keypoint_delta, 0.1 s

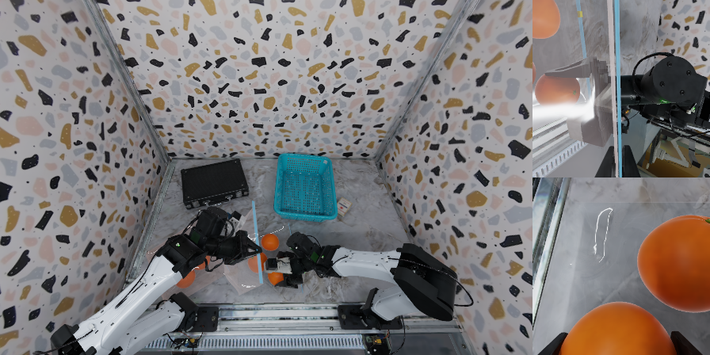R 56 837 236, -66 75 -6, -11 -1 99, 71. L -11 656 254, 83 55 12, 55 -83 7, 3. Camera 882, 2 77 64, 100 -2 0

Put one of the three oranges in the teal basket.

R520471500505502507507506484 L500500500497504500502496500
